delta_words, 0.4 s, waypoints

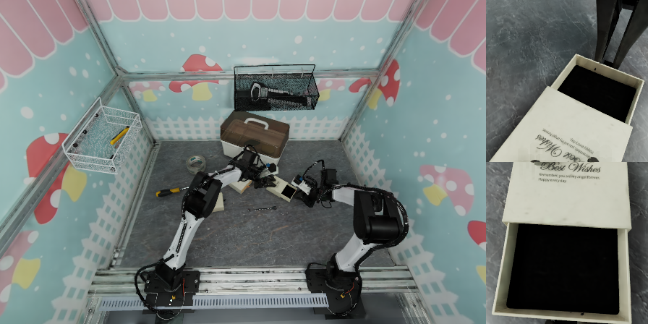R 265 861 477, -59 73 34, 52 2 85, 11. L 153 838 538, 87 48 -8, -9 1 -100, 26. Camera 887, 0 78 62, 100 -1 0

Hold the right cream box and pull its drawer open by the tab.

R right 7 up 1 near 9 tipright 1 open 17 L left 5 down 10 near 1 tipnear 1 ccw 1 tipleft 2 open 1
